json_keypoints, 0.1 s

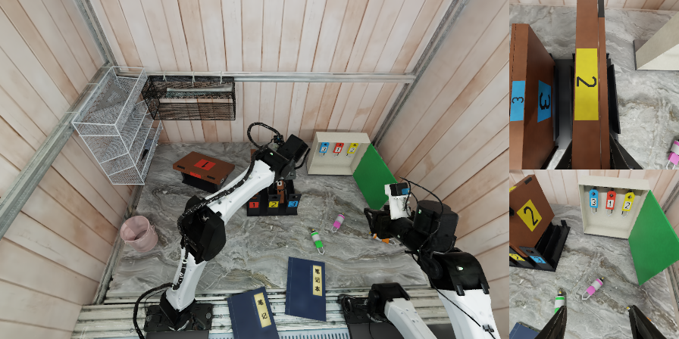R 219 -288 268, 83 10 -55, 12 -99 0, 59. L 419 -28 207, 59 -12 -80, -5 -99 11, 22. Camera -106 90 878, 62 -3 -78, -4 -100 1
{"right": {"points": [119.5, -300.2, 334.0, 213.8, -248.6, 267.5, 223.7, -327.3, 267.6]}, "left": {"points": [348.8, -13.5, 303.1, 418.0, -49.2, 209.3, 420.2, -7.1, 204.5]}}

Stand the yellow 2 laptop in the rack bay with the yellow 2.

{"right": {"points": [119.5, -300.2, 334.0, 213.8, -248.3, 267.5, 223.7, -327.6, 267.6]}, "left": {"points": [345.7, -9.1, 294.7, 419.4, -21.2, 200.3, 419.3, -1.2, 199.7]}}
